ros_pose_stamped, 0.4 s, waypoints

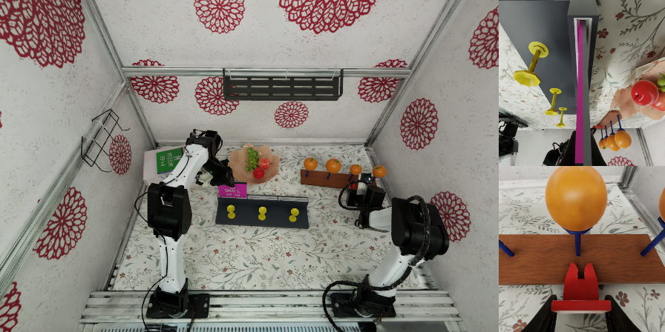R 430 -396 44, 85 -13 -51, -15 -99 1, 45. L 397 140 151, -3 -49 -87, 100 -6 0, 6. Camera -115 75 894, 63 -1 -78, 0 -100 0
right_pose: {position: {x: 0.4301, y: -0.3959, z: 0.0438}, orientation: {x: 0.866, y: -0.063, z: 0.495, w: 0.039}}
right_gripper: {position: 0.0454}
left_pose: {position: {x: 0.3969, y: 0.1398, z: 0.1513}, orientation: {x: 0.703, y: 0.665, z: -0.185, w: 0.173}}
left_gripper: {position: 0.0060}

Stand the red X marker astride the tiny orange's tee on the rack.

right_pose: {position: {x: 0.4365, y: -0.3955, z: 0.0511}, orientation: {x: 0.857, y: -0.059, z: 0.511, w: 0.038}}
right_gripper: {position: 0.0351}
left_gripper: {position: 0.0000}
